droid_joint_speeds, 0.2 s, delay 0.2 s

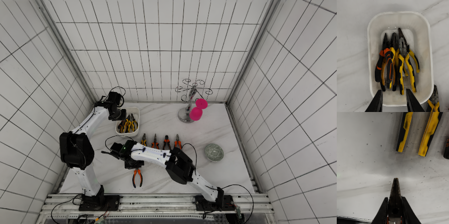R joints 68 135 119 -72 5 59, 185 128 61, 10 1 -99, 18 -98 0, 19. L joints -9 110 97 -52 -5 -11, 462 252 159, 43 2 -90, 5 -100 0, 31. Camera -116 -55 899, 65 0 -76, 0 -100 0

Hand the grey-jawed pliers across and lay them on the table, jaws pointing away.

[0.00, 0.02, -0.08, 0.09, 0.01, -0.02, 0.99, 0.01, 0.00, 0.01, -0.01, 0.01, -0.01, 0.66]
